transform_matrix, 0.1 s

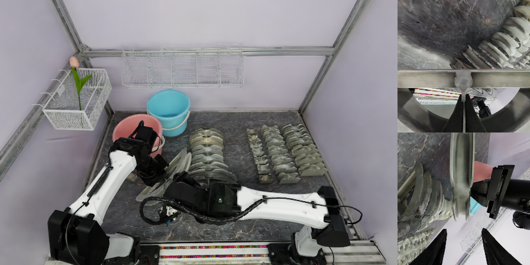R 178 110 246, 72 35 -60, 28 64 72, 56. L 232 182 167, 7 -38 -92, 64 -69 33, 5. Camera -122 62 864, 64 -1 -77, -1 -100 0
right matrix: -0.631 0.284 0.722 0.178 0.688 0.635 0.351 0.110 -0.358 0.718 -0.597 0.246; gripper: 0.056
left matrix: 0.767 0.638 0.070 0.232 0.612 -0.694 -0.379 0.182 -0.194 0.334 -0.923 0.167; gripper: 0.005

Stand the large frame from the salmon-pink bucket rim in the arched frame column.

right matrix: -0.622 0.286 0.729 0.179 0.695 0.631 0.345 0.108 -0.362 0.721 -0.591 0.247; gripper: 0.057
left matrix: 0.772 0.632 0.073 0.234 0.605 -0.694 -0.391 0.180 -0.196 0.346 -0.917 0.172; gripper: 0.000
